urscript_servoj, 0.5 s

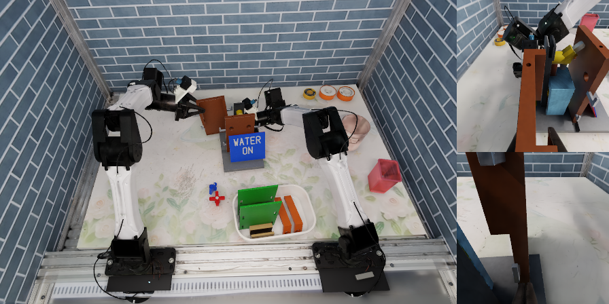R joints 17 151 111 -8 -70 -46, 499 8 42, -5 96 -26, 100 4 -1, 0. L joints -2 130 108 -47 69 68, 481 128 166, 8 -94 -34, -100 -8 0, 24. Camera -179 35 836, 57 0 -82, -3 -100 -2
servoj([0.3004, 2.6430, 1.9440, -0.1423, -1.2168, -0.7994]) # right
rq_move(255) # right
servoj([-0.0330, 2.2724, 1.8919, -0.8172, 1.1994, 1.1799]) # left
rq_move(189) # left

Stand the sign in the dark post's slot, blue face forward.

servoj([-0.0327, 2.2755, 1.9735, -0.9002, 1.2192, 1.1860]) # left
rq_move(255) # left
